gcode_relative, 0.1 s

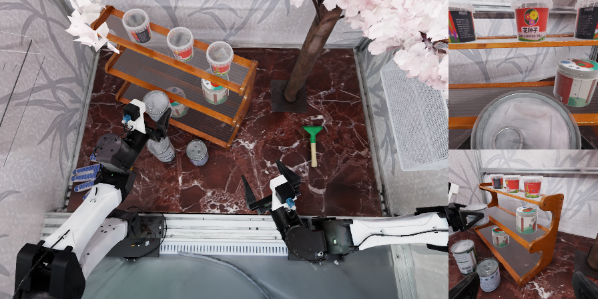R 139 -94 278, 90 42 -6, 42 -91 1, 92. L 340 201 231, 91 -41 -4, -41 -91 -2, 72. Camera 20 -3 855, 29 1 -96, 1 -100 0

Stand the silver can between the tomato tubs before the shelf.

T1 G91 G1 X0.0 Y0.0 Z0.0 A0.0 B0.0 C0.0 S93.0
T2 G91 G1 X-7.2 Y-13.9 Z0.5 A-0.4 B-0.9 C-0.3 S31.3
